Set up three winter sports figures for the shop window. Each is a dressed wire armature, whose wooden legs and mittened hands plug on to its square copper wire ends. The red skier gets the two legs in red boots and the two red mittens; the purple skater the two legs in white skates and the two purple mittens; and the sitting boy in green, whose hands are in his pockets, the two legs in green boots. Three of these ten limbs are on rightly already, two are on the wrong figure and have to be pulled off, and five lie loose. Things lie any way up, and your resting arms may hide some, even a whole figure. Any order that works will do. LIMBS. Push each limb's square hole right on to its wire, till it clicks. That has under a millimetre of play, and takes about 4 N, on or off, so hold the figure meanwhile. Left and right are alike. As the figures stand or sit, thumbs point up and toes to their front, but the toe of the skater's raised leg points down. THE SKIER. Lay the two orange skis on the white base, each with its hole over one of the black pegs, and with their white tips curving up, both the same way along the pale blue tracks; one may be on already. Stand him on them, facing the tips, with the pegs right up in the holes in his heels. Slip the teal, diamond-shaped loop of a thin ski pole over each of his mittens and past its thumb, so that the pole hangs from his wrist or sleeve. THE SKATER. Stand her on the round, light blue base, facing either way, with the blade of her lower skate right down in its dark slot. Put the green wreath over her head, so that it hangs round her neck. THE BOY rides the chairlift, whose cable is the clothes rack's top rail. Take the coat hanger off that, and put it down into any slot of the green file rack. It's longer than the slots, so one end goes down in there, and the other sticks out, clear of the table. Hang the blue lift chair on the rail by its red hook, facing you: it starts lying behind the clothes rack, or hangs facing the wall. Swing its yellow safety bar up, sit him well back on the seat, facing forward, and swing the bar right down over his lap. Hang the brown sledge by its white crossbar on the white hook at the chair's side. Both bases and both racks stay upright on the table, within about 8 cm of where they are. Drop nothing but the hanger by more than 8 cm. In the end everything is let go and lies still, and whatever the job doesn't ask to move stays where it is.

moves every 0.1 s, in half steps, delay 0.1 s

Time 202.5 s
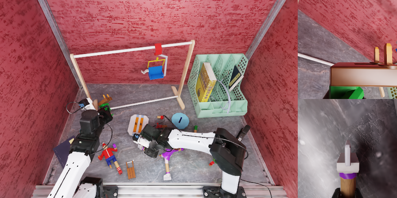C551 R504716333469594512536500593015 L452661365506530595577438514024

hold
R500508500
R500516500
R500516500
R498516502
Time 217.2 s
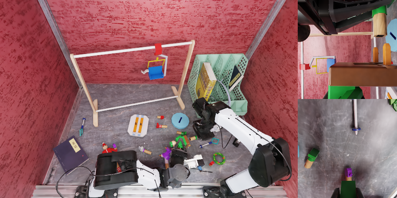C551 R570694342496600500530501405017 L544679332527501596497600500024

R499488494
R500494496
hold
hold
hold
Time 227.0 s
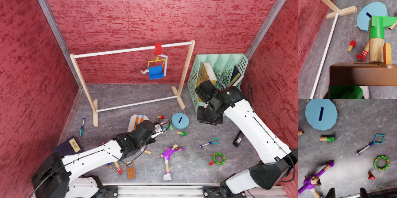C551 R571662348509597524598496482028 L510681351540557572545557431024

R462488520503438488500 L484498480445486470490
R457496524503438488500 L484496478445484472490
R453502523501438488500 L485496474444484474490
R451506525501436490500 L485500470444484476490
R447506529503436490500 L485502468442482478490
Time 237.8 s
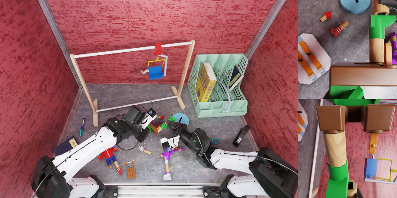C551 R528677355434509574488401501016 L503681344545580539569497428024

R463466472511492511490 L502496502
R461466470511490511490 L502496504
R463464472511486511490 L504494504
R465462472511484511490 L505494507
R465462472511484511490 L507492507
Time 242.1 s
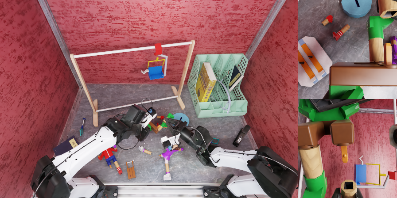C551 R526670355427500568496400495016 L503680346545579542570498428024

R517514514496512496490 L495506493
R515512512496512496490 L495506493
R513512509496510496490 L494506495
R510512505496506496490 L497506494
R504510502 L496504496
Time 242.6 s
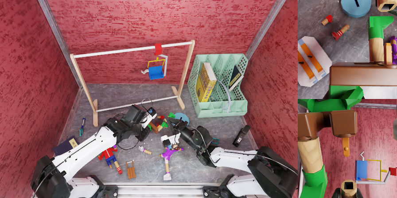C551 R528671356430500571495400496016 L503680346545579541570497428024

R502508500 L496504496
R500506498
R500504498
hold
hold
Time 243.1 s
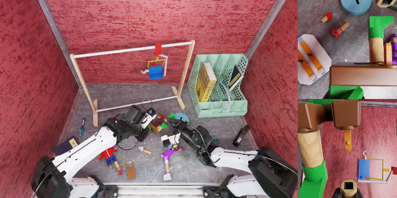C551 R528672356431502572494400497016 L503680345545580540570497428024

hold
R491500491
R483498486502498498490
R485498486
R485498486
R489498489502502498490
R485498488
R487500489
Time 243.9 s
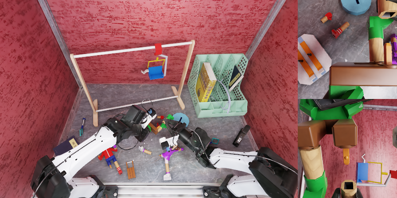C551 R525671354430502571493400496016 L503680345545580540570497428024

R487502491
R487502491
R489502493
R492502495
R496502500
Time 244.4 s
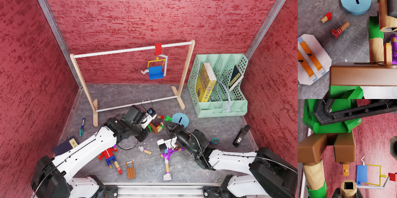C551 R523671351430502571493400496016 L503680345545580540570497428024

hold
hold
R496502500
R496502500
hold
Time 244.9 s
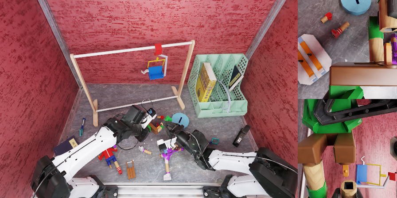C551 R523671351430502572493400496016 L503680345545580540570497428024

hold
hold
hold
hold
R500496500
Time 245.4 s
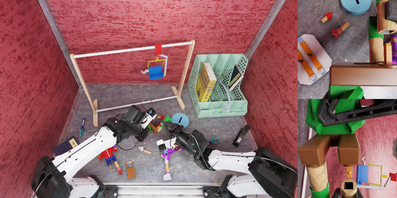C551 R523672351430503572492400496016 L503680345545580540570497428024

R500496500
R500496500
hold
hold
hold
hold
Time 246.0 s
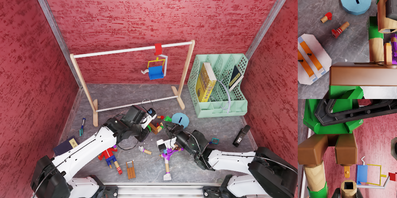C551 R523672351430502572493400496016 L503680345545580540570497428024

hold
R494502497
R491502493
R489502491
R491500491
R491500493
R492500495
R496500498
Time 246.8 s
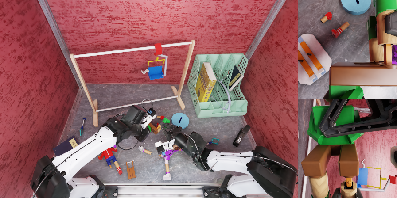C551 R520673349430502571492400496016 L503680345545580540570497428024

hold
hold
hold
R494498495
R489500489498502500490
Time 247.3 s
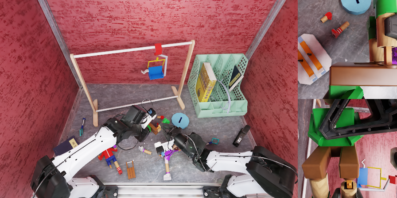C551 R520673349430502572492400496016 L503681345545580540570497428024

R480502482498498500490 L503494506502500498490
R476502477498496500490 L507490511504500496490
R472504475498490500490 L512484517507498495490
R467504470498484500490 L520478522509498491490
R469502471498482500490 L523472529511498489490
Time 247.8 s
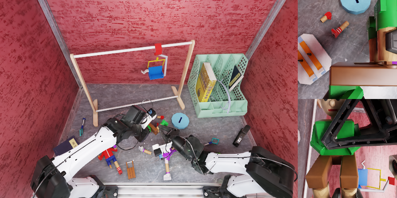C551 R517673346431502572492400496016 L503681345545580540569498428024

R467504466498480500490 L527466535513496487490
R467504468498480500490 L527466535513496487490
R467504468498480500490 L527466533513496487490
R474502475498482500490 L521474528511498489490
R482502482498486500490 L516478522509498491490
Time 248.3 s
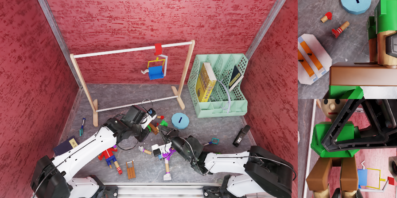C551 R517673346431502573493400495016 L502681345544580540569498428024

R485500486498488500490 L514482520507498493490
R489500491498490500490 L513486513505500494490
R489500491498492500490 L511486513505500494490
R492500495498494500490 L509490509502500496490
R496498500 L506494505
R502498504498498500490 L504498500500500498490
R502498504
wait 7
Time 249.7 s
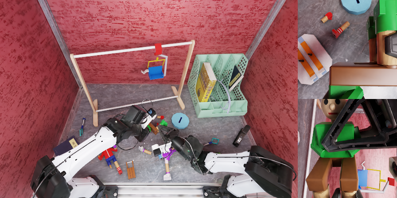C551 R517673346431502572492400496016 L502680345544580540569498428024

hold
hold
hold
hold
R500500498500500502514
R500500498500500502511
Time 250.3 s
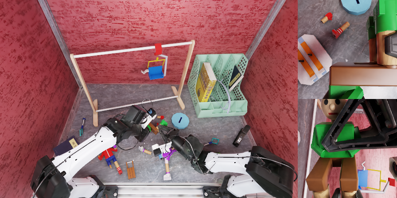C551 R517673346431503572492400496016 L503680345545580541569498428024

R500500498500500502510
hold
L494504499
L494504499
L496504498
L496504498
L496504498
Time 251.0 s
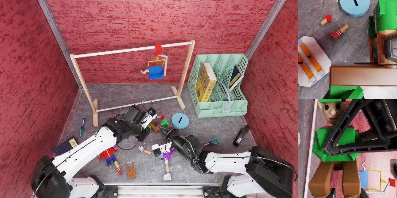C551 R517673346430503571493400497027 L503680345546579541569497428024

L494502499
L496502498
R502504502 L496502498
R502506502 L496502498
R502506500
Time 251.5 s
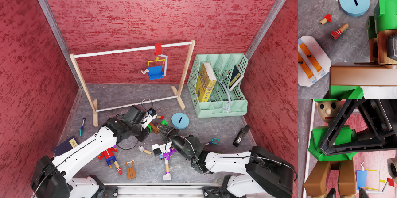C551 R517672346430501571494400496027 L503680345546579540569497428024

R502506500
R502506500
R502506502
R500504500
hold
R514504485
R527504473
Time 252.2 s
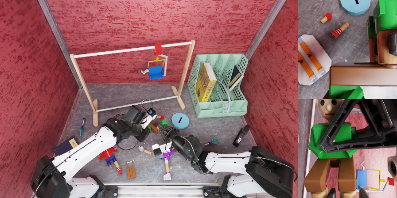C551 R517673346430502572493400496027 L503680345545580540569497428024

R549498453498502498500
R560490442
R553492453494508499521 L512498503496498500490
R541504472486514497521 L522498504492496499490
R530524483479516492534 L550502507482488498490
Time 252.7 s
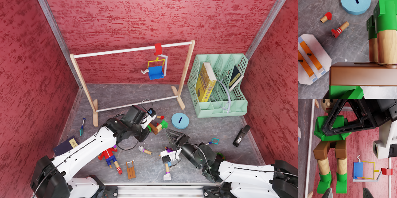C551 R527670337432499573496400495041 L503681345545580540570497428024

R530538485473518489523 L575502510474482495490
R526542497475518487518 L575502510474480495490
R523548508477516488506 L557504508478480496490
R517538514483512490500 L530502505484484498490
R509520509488508495500 L514502505490488499490
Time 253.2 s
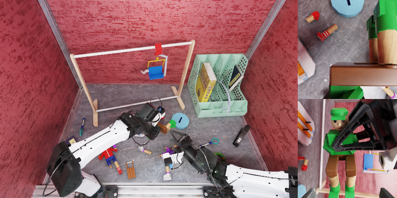C551 R531675335439511578492401507074 L514682345544584532574487434024

R504508504494504497500 L506500505494492501490
R502502504 L506500505
L505498507
L507498507
R500498504 L507500507
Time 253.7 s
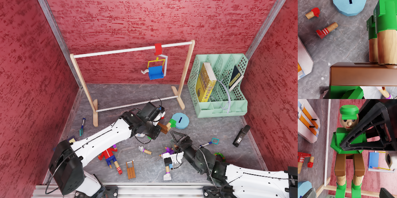C551 R532677336440514579490401510074 L515682345542585532577485438024

R500494504 L504502502
R498492502
R498492502
R498496500
hold
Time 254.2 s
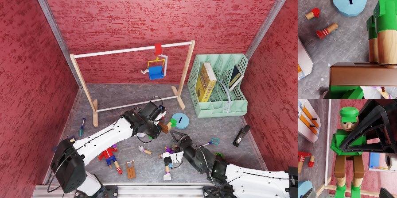C551 R532677336441515579490401511074 L515682346542585531577485438024

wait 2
R490500515
R481502526
R479498526500500502500
R476488520501498506500
R476480516503496508500
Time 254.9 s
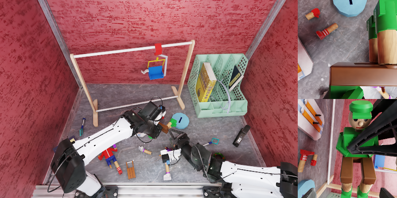C551 R531680340443519580487402514074 L516682346542585531577485438024

R478482518503496508500
R482488514503496506500
R485488511503496506500
R483488508503496506500
R483488510503496506500
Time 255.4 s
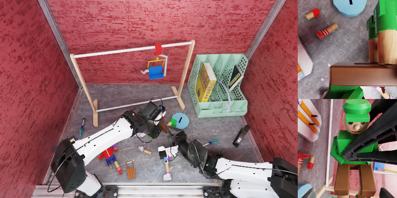C551 R528679343444518581488402514074 L516682346542585531577485438024

R483488512503494506500
R487488509503496506500
R490488503503494506500
R490488497503494506500
R490488497504496504500
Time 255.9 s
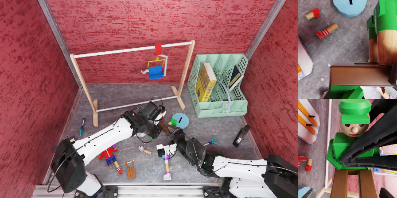C551 R527679345443517581489402513074 L516682346542585531577485438024

R492490497504496504500
R492492497
R494492497
R496496498
hold
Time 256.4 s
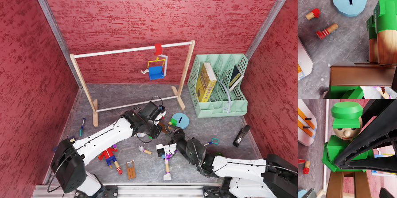C551 R526678345442515580491401512074 L516682346542585531577485438024

hold
R500504500
R502506500
R502504500
R502504500
hold
R502504500
R502504500
R502504500
R502504500500500498460
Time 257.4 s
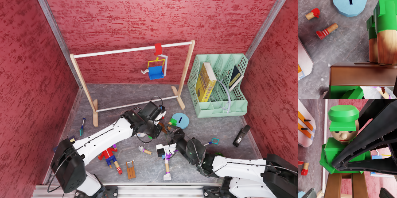C551 R525677345441514580491401511074 L516682346542585531577485438024

R502504500498500498460
R502504498498500498460
R500500498500500500460
R500500498500500500460
R500500500500500500460
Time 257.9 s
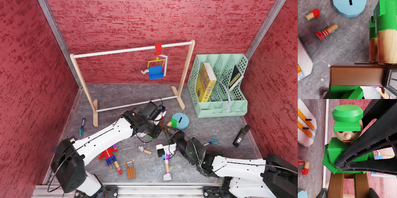C551 R526678345441515580490401512047 L516682346542585532577485438024

R500500500
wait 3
L498500500500500500514
L498500500500500500511
L498500500500500500510
R500496500
R500494500
